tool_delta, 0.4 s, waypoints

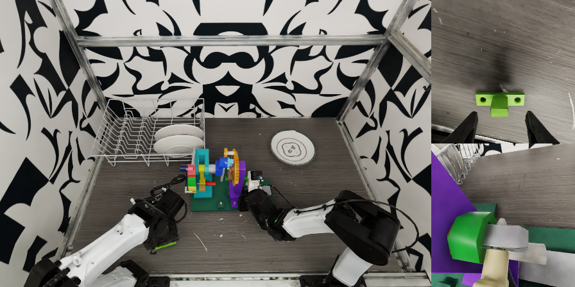R 116 824 442, -27 49 83, 96 22 19, 0. L -162 836 266, -3 99 12, 95 0 31, 53. Camera 887, 1 78 63, 100 -1 0

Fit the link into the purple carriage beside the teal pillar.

L494498526500499501501
